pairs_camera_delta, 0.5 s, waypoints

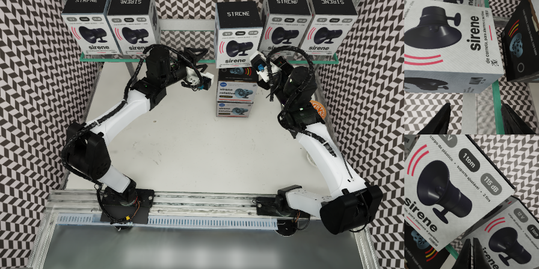R 192 -245 711, -33 -84 42, 66 -53 -54, 0. L 6 -260 779, 78 -50 38, -2 58 82, 59. Camera 919, 0 -46 -89

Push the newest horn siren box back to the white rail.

R: position x=-40 y=+18 z=+13 rotation rx=-12.0 ry=-22.2 rz=+30.6 grip=+79 | L: position x=+5 y=+27 z=+20 rotation rx=+10.5 ry=+2.3 rz=-0.7 grip=-1
